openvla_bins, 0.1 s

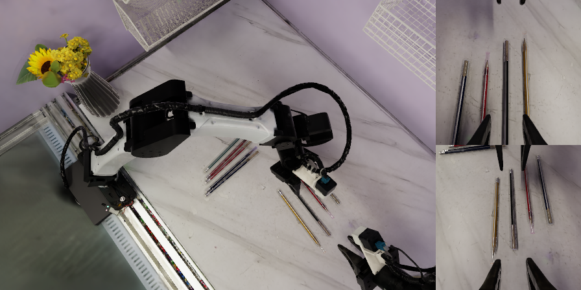R 306 236 657, -43 -34 84, 81 -55 20, 28. L 213 108 712, 36 76 53, -82 53 -21, 30. Camera 779, 0 -30 -96

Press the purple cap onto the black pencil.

128 128 128 128 128 128 78 128 128 128 128 128 129 83
